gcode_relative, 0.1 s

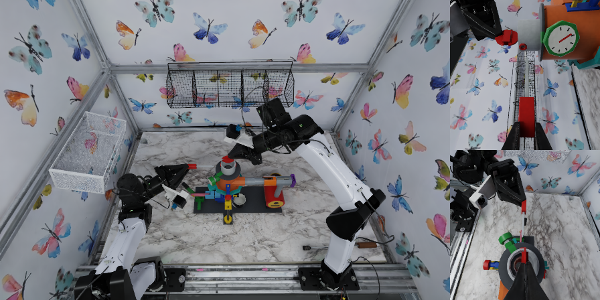R 300 36 345, 4 79 -61, 100 1 8, 2. L 293 197 283, 58 -81 4, 6 -1 -100, 16. Camera -114 60 881, 63 0 -77, -1 -100 0

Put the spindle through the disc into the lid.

T1 G91 G1 X0.0 Y0.0 Z0.0 A0.0 B0.0 C0.0 S0.0
T2 G91 G1 X-0.5 Y-2.8 Z0.2 A0.1 B-0.1 C-0.2 S0.0
